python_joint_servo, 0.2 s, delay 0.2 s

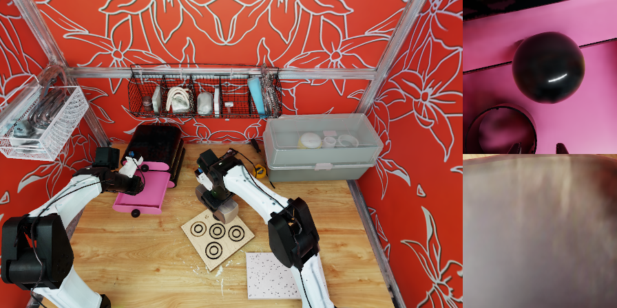R joints 40 124 112 -66 -1 -6, 364 -5 114, 14 14 -98, 71 -71 0, 65. L joints 4 100 73 -34 11 17, 426 297 122, 48 -16 -86, -28 -96 2, 23. Camera -74 -65 877, 66 2 -75, 2 -100 -1
right.servo_j([0.700, 2.168, 1.960, -1.157, -0.014, -0.103])
right.gripper.move(0.065)
left.servo_j([0.062, 1.738, 1.271, -0.598, 0.191, 0.290])
left.gripper.move(0.023)

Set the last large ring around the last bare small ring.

right.servo_j([0.701, 2.148, 1.951, -1.152, -0.006, -0.098])
right.gripper.move(0.024)
left.servo_j([0.073, 1.731, 1.231, -0.519, 0.204, 0.306])
left.gripper.move(0.021)
